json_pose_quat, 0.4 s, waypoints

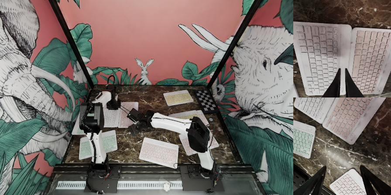R 235 116 93, 21 29 -93, 55 -82 -13, 79. L 433 292 51, 20 -4 -98, 6 -100 5, 11. Camera -132 60 869, 64 -1 -77, 0 -100 1
{"right": {"position": [0.235, 0.116, 0.093], "rotation": [0.111, -0.944, -0.275, -0.142], "gripper": 0.079}, "left": {"position": [0.433, 0.292, 0.051], "rotation": [0.025, 0.994, 0.031, 0.099], "gripper": 0.011}}

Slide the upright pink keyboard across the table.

{"right": {"position": [0.236, 0.111, 0.111], "rotation": [0.132, -0.938, -0.282, -0.154], "gripper": 0.080}, "left": {"position": [0.485, 0.262, 0.051], "rotation": [0.007, 0.991, 0.016, 0.129], "gripper": 0.010}}
